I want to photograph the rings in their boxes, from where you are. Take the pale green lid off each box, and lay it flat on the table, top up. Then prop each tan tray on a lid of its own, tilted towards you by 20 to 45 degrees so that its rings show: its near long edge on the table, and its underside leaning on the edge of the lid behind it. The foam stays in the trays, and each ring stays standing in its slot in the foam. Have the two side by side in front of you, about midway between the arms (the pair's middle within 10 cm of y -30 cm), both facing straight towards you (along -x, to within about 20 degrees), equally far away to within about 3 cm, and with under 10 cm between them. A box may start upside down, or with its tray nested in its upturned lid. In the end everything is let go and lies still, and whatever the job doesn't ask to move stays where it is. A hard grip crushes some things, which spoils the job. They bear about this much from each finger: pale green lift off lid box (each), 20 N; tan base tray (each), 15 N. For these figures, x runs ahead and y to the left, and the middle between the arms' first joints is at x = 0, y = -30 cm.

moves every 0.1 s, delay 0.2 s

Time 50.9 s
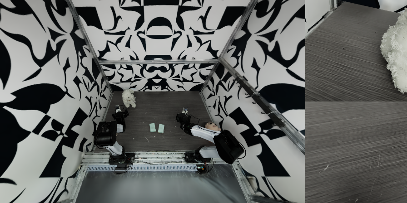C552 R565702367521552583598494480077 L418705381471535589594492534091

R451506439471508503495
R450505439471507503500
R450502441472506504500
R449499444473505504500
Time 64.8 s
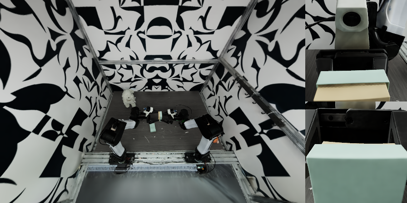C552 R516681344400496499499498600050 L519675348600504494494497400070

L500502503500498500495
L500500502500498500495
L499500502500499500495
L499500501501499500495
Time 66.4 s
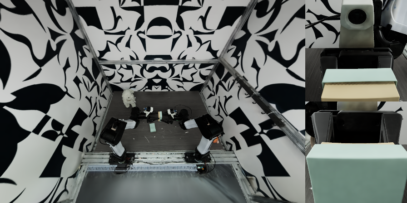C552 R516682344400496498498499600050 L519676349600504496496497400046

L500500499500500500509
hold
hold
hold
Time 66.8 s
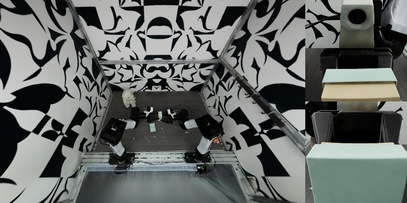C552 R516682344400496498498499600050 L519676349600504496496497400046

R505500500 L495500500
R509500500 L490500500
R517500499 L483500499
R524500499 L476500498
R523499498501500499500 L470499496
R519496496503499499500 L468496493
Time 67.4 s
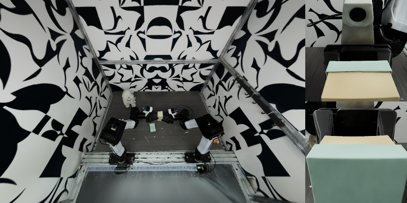C552 R520683345400497500500501600050 L515677351600504498498496400046

R513499494504498492500 L467494492501503500500
R509506494503498486500 L467494491501503500500
R510517495501498475500 L472495490501504500500
R511527497500499467500 L476497490500504500500
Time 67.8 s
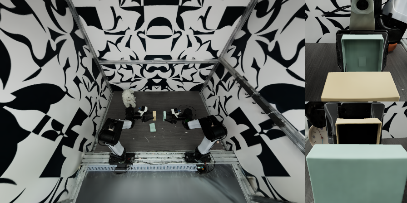C552 R525682344400502501501499600050 L505676352600504499499497400046

R516542496497500456500 L486498491500504500500
R522553491495501447500 L493499492499503500500
R526555485496500439500 L497501493
R530554480497498433500 L498503495497502500500
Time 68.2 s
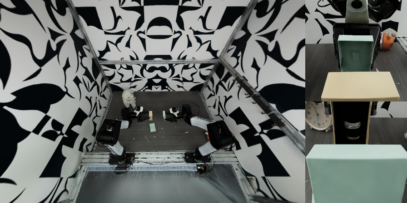C552 R526687348403525503502496600050 L499674350600504497497499400046

R533554476496496431500 L498504496497501500500
R537554476495497433500 L498504497497501500500
R541556480494500438500 L498505498497500501500
R542553484494502441500 L498503500
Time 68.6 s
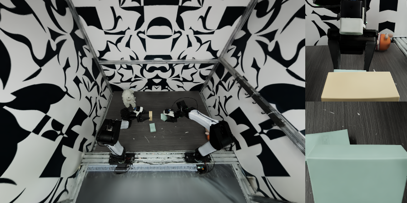C552 R529698346432573504499493600050 L499674349600503495495499400046

R537543489496501449500 L499502500
R532533495499502456500
R527529497499502468500
R522528498500502476500 L500497499
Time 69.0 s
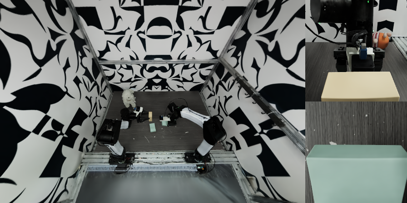C552 R538714342476597500495499600050 L499676349600504495496495400046

R516526498499502485500 L500497499
R510525498499501491500 L500498500
R506522496499500494500
R505519496498500496500
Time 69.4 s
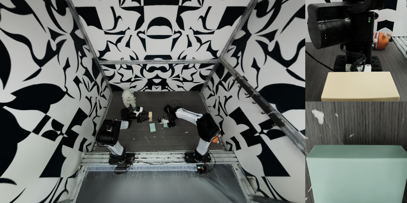C552 R542721343493600502497498600050 L499675349600504495496497400046

R503513496498500497500
R503509496498499497500
R503507494498499497500
R504507493497499497500
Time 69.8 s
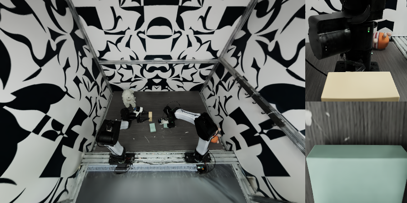C552 R542724344494600503498497600050 L499675349600504495496497400046

R504507492497499497500
R504507492496499497500
R504506493497499497500
R503504495497500498500
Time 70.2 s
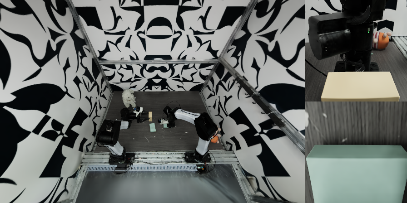C552 R543725343495600503497497600050 L499675349600504495496497400046

R503502496
R503501497
R502500498
R501500498
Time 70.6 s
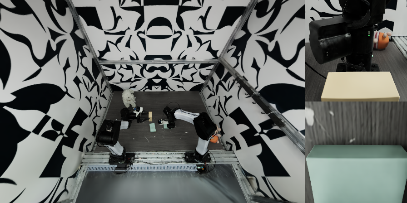C552 R543726342496600501497499600050 L499675349600504495496497400046

hold
hold
hold
R500500500500500500528
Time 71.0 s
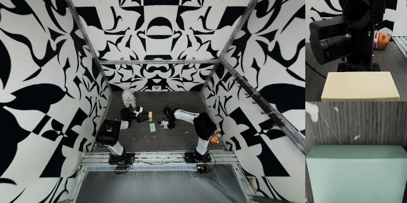C552 R543726342497600500497499600050 L499675349600504495496497400046

R500500500500500500528
R500500500500500500516
hold
hold
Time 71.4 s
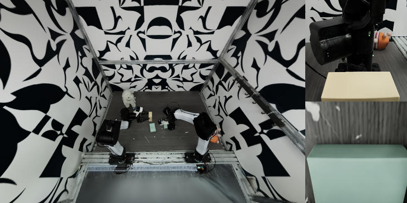C552 R544726342497600500497500600077 L499675349600504495496497400046

hold
R498491502
R498482503
R496468505
R494456508
R493458507502500504495
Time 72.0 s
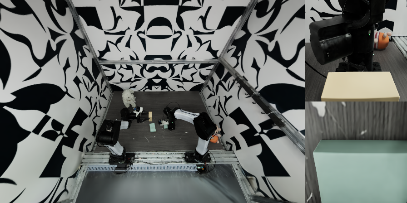C552 R544724341499600498497502600077 L499675349600504495496497400046

R495464503502500507495
R494470499501500514500
R489470500501499522500
R484468502502499532500 L506500500
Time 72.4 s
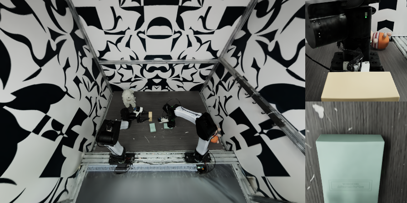C552 R542716343495600499497501600073 L499675349600504495496497400046

R479467502503498540500 L512500500
R472465503503497547500 L522500500
R466460505504497552500 L530499500
R462456507506496555500 L529498501
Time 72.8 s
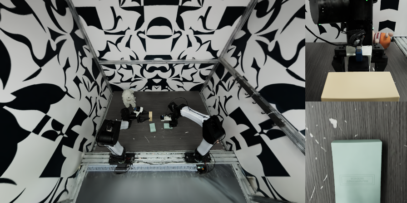C552 R540710341467594497501504600073 L501676349600504496496496400046

R461453507507496556500 L525497503
R461449507508496557500 L515498504
R462444508509496558500 L509499503
R465441509509497557500 L504500502
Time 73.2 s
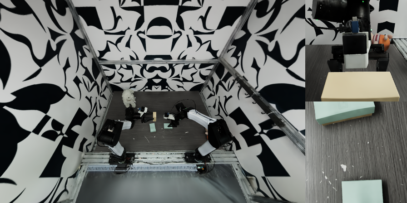C552 R533704341428569497502506600073 L509675349600504496496496400046

R469438510510497556500 L504499500
R474437510512496550500 L504499499
R478438510513496546500 L504499499
R484448507511496538500 L503499498
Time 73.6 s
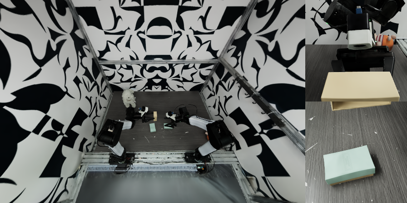C552 R524696342405532500503508600073 L509676350600504497497496400046

R489455502510497533500 L502499499
R493458498511497526500
R496460496511497520500
R498464495512497515500
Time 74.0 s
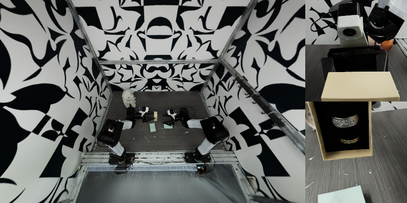C552 R521691345400510502503508600073 L510676349600505496497496400046

R498468496512497510500
R499476497510498507500
R499484497508499504500
R499487498507499503500
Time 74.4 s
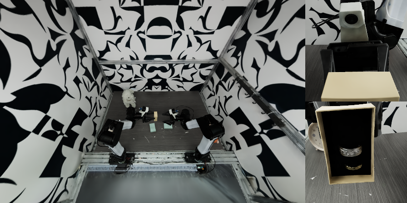C552 R521685345400499501501504600073 L510676349600505496496497400046

R499489498506499503500
R499490498505499502500
R499492499504499502500
R500495500
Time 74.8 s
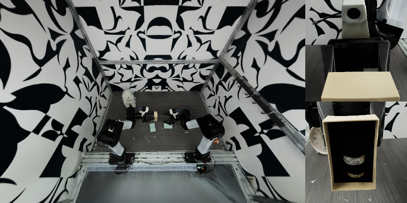C552 R520683344400497500500501600073 L510676349600505496496497400046

R500496500
R500498501
hold
hold
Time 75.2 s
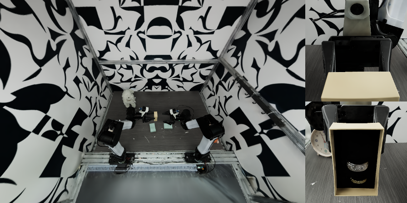C552 R520682344400496499499499600073 L510676349600505496496497400046

hold
R495499502
R489499502
R479499503
R472501505
R473504508499503499500
R476507509498505499500
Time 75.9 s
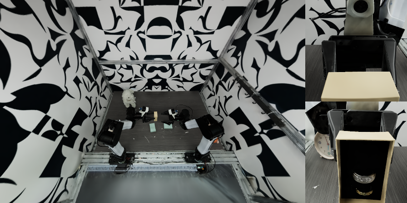C552 R515680342400495495495496600073 L510676349600505496496497400046

R483508509498505498500
R487507508498505498500
R491507508498504499500
R493506508499504499500
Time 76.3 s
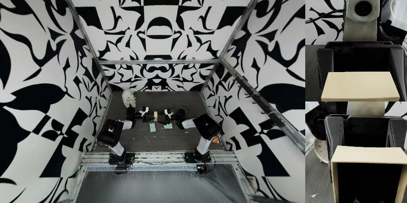C552 R509680342400496495496497600073 L510676349600505496496497400046

R496506508499504499495
R497505507499503499495
R498505506499503499495
R498505506499503499495
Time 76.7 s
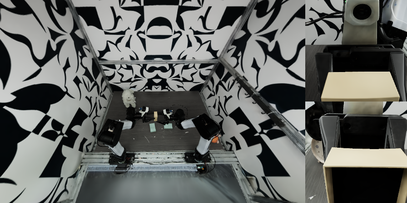C552 R507681342400496497497498600068 L510676349600505496496497400046

R498505506499503499495
R499504505499502499495
R499503503500501499495
R500502502500501500495
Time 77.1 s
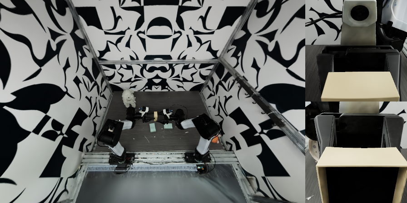C552 R507681344400496499499499600062 L510676349600505496496497400046

R500501501500500500495
R500501500500500500495
R500499499501500500495
R500498499501500500495
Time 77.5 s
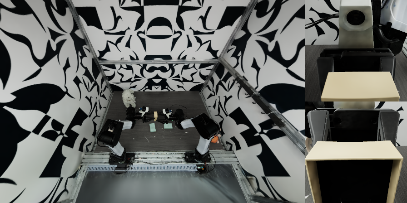C552 R507682344400497499499499600055 L510676349600505496496497400046

R500498499501500500495
R500498499500499500495
R500498499500499500495
R501498499500500500495
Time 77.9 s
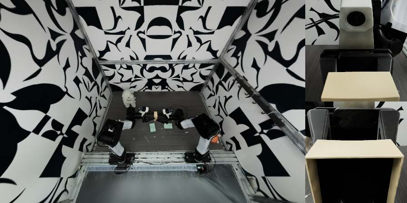C552 R507682344400497499499499600048 L510676349600505497497497400046

R501498500500500500495
R501498500500500500495
R501498500500500500495
R501498500500500500509
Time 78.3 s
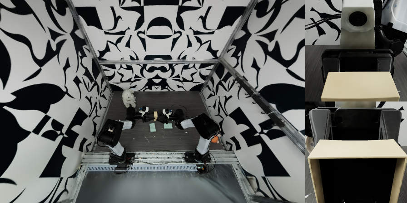C552 R507682344400497499499499600046 L510676350600505497497497400046

R501498500
hold
hold
hold
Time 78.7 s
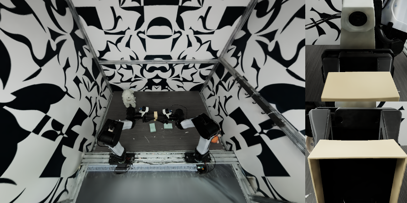C552 R507682344400497499499499600046 L510676350600505497497497400046

hold
hold
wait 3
L500500500500500499526
L500500500500500499526
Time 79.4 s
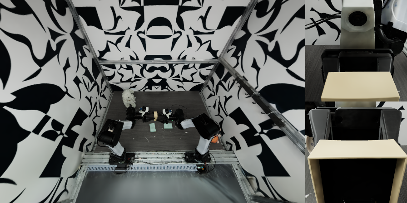C552 R507682344400497499499499600046 L510676350600505497497497400046

L500501500499500500515
L500503500
L500504501
L500504501
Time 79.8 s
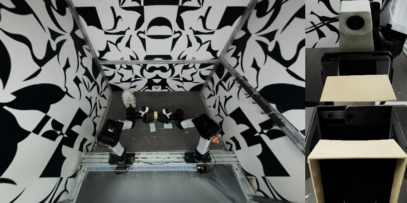C552 R507682344400497499499499600046 L510674349600504496496499400071

R502500500 L494504501
R505500500 L489503500
R509500500 L480503499
R514500500 L472503499499498500500
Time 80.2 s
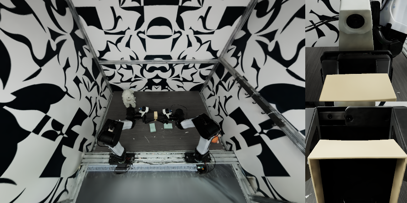C552 R507682344400497499499499600046 L510675349600504495496498400071

R516503498501501497500 L473503489499491500500
R517507495502502494500 L479501479500486500500
R517513492504503486500 L487497470502480500500
R517522491505505479500 L492495474503474499500
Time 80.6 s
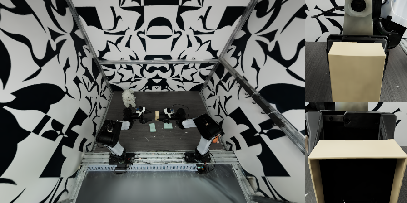C552 R511680345400498501501497600046 L502677346600505501501493400071

R521533490506509469500 L495501483501475500500
R525545489506513461500 L496506491499477500500
R530555488506515453500 L495509503498482501500
R533559488507516449500 L495511507497487502500
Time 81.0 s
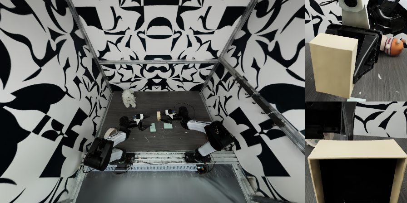C552 R515680342402516509507484599046 L501672336598502520520499402071

R535559486507516446500 L495510508497492502500
R540559486508517445500 L496508505498495501500
R544554488509518445500 L497505502500497501500
R547549491511519445500 L497504501
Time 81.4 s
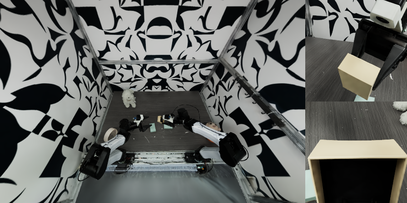C552 R522693338420554526511469595046 L500674338596504528528496404071

R548542494513519447500 L498504501
R549535496514519449500 L498502500
R546531499513517455500
R542530502511517460500
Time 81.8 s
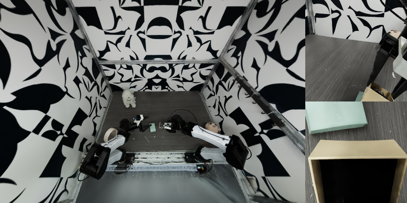C552 R531705333457580543503454589046 L499676338595504530530496405071

R535530503509514470500
R528528504507511478500
R520526504505507486500
R516529502503505490500
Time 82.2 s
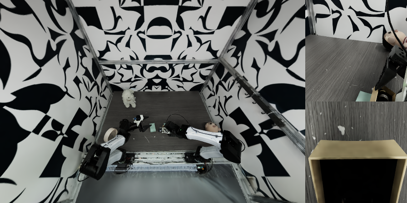C552 R539714333487584553498446584046 L499675338595504530530497405071

R512527500502503492500
R509522499501502494500
R506514500501501496500
R506511500501501496500
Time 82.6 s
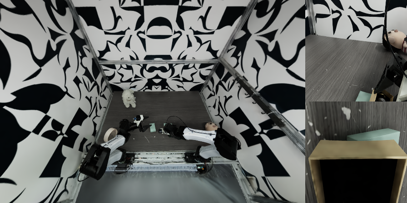C552 R542720334493583555498445583046 L499675338595504530530497405071

R508511499500501495500
R509511498500501494500
R510512497499501494500
R510512497499501494500
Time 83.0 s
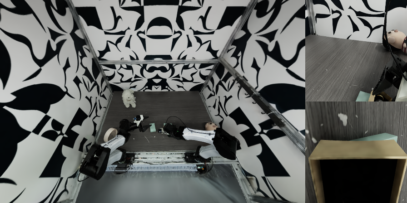C552 R541720334492582556499443582046 L499675338595504530530497405071

R509510497499500495500
R506506498500500496500
R503502499
hold
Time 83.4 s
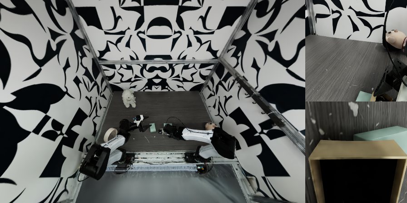C552 R544722334496583556497444583046 L499675338595504530530497405071

hold
R501501499499500500518
R501501499499500500518
R500501499499500500510
